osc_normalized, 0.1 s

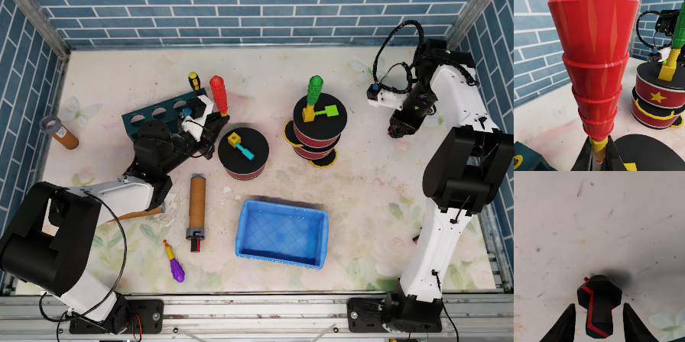R 453 -378 42, 0 0 -100, 83 -55 -1, 43. L 421 71 150, 69 -70 -16, -71 -70 0, 14. Camera 10 -12 845, 37 1 -93, 0 -100 -1

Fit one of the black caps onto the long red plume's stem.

[0.000, 0.000, 0.000, 0.000, 0.000, 0.000, 0.07, 0.000, 0.000, 0.000, 0.000, 0.000, 0.000, 0.74]
